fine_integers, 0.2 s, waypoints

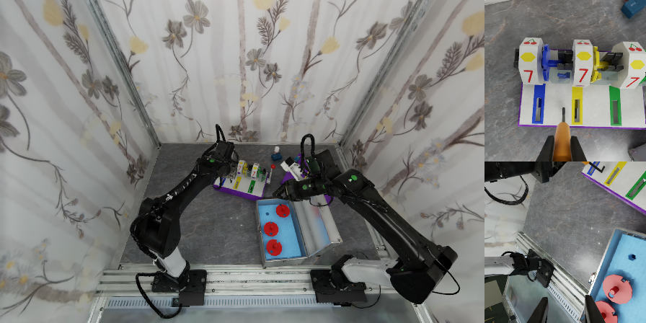R 217 -62 296, 15 73 -67, 34 -67 -66, 32. L 402 124 192, 56 -18 -81, -28 -96 2, 15. Camera -127 73 901, 63 -1 -77, -1 -100 1
21708,-6172,29618,-23047,-3238,-3507,3152,40240,12376,19233,28634,-4056,9310,1479

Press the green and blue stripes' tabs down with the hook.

21715,-6169,29618,-22977,-3290,-3438,3194,41910,15374,20210,28620,-4315,9239,0
